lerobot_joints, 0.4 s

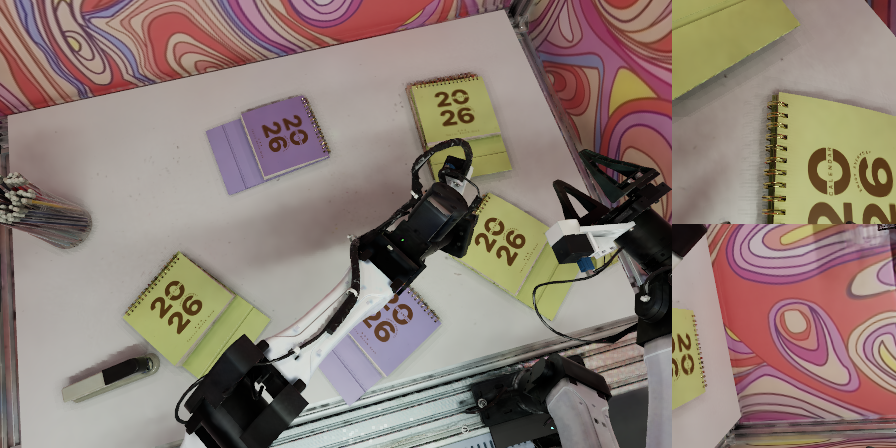R joints -42 51 34 -4 -60 -95, 284 -366 258, 93 33 -15, 22 -16 96, 60. L joints -60 137 109 -10 8 -26, 307 -264 82, 27 -74 -61, -67 -60 43, 46. Camera 142 4 790, 28 -7 -96, -25 -97 0
{"right_j1.pos": -41.5, "right_j2.pos": 50.5, "right_j3.pos": 34.2, "right_j4.pos": -3.6, "right_j5.pos": -60.4, "right_j6.pos": -94.8, "right_grip.pos": 61, "left_j1.pos": -60.2, "left_j2.pos": 137.0, "left_j3.pos": 108.7, "left_j4.pos": -9.8, "left_j5.pos": 7.7, "left_j6.pos": -25.8, "left_grip.pos": 47}

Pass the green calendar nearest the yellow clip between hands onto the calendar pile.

{"right_j1.pos": -41.5, "right_j2.pos": 50.5, "right_j3.pos": 34.2, "right_j4.pos": -3.6, "right_j5.pos": -60.4, "right_j6.pos": -94.8, "right_grip.pos": 62, "left_j1.pos": -60.7, "left_j2.pos": 147.5, "left_j3.pos": 120.6, "left_j4.pos": -12.5, "left_j5.pos": 8.7, "left_j6.pos": -25.2, "left_grip.pos": 48}
